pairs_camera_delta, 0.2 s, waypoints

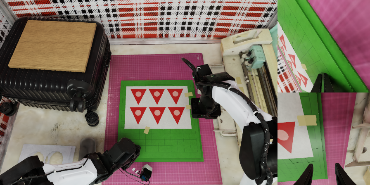R 244 95 877, 6 51 86, 100 3 -8, 41. L -5 219 879, 50 -7 86, -52 77 37, 3. Camera 902, -4 -46 -89

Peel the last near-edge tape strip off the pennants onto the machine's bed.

R: position x=-129 y=+24 z=+5 rotation rx=+3.0 ry=+5.5 rz=+10.6 grip=+1 | L: position x=-3 y=+5 z=+2 rotation rx=-1.3 ry=-1.5 rz=+0.7
